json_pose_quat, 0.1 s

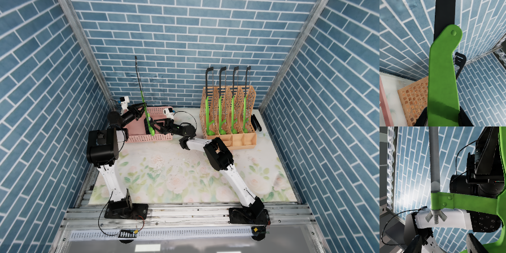R 374 203 244, -10 88 47, 28 47 -84, 50. L 501 279 246, 70 -69 19, -39 -15 91, 28. Camera -148 34 882, 63 -2 -78, 3 -100 5
{"right": {"position": [0.374, 0.203, 0.244], "rotation": [0.851, -0.504, -0.114, -0.095], "gripper": 0.050}, "left": {"position": [0.501, 0.279, 0.246], "rotation": [0.639, 0.625, 0.125, 0.431], "gripper": 0.028}}

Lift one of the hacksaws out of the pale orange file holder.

{"right": {"position": [0.373, 0.202, 0.252], "rotation": [0.853, -0.499, -0.117, -0.101], "gripper": 0.051}, "left": {"gripper": 0.000}}
